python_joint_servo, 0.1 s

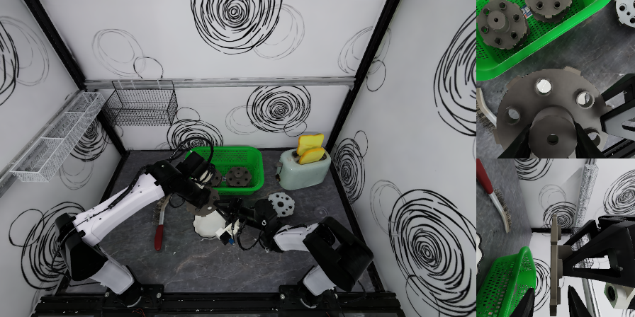R joints 40 85 25 60 -28 -90, 250 13 190, 37 93 -2, 0 2 100, 35. L joints -44 90 89 -68 -4 -10, 268 72 212, 30 -19 -93, -54 -84 0, 43. Camera -148 -69 882, 67 1 -74, 0 -100 -1
right.servo_j([0.698, 1.491, 0.431, 1.039, -0.481, -1.579])
right.gripper.move(0.035)
left.servo_j([-0.760, 1.576, 1.557, -1.189, -0.066, -0.171])
left.gripper.move(0.043)

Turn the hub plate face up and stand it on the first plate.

right.servo_j([0.698, 1.486, 0.433, 1.032, -0.481, -1.579])
right.gripper.move(0.030)
left.gripper.move(0.000)
